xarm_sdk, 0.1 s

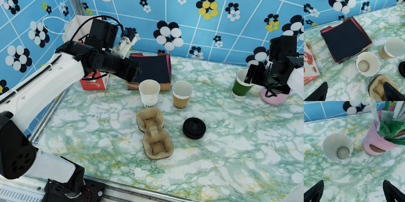R 471 -276 184, 59 -13 -80, -20 -98 2, 94. L 375 208 243, 65 -23 -72, -33 -95 1, 86. Camera -107 7 728, 59 14 -80, 23 -97 -1
right.set_servo_cartesian([470.7, -275.7, 184.0, 178.6, -37.1, -10.6])
right.set_gripper_position(846)
left.set_servo_cartesian([375.1, 207.8, 242.6, 179.2, -43.7, -18.5])
left.set_gripper_position(777)

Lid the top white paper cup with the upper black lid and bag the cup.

right.set_servo_cartesian([470.8, -275.5, 184.2, 178.7, -37.1, -10.6])
right.set_gripper_position(850)
left.set_servo_cartesian([360.6, 143.4, 203.4, 180.2, -44.4, -26.2])
left.set_gripper_position(768)
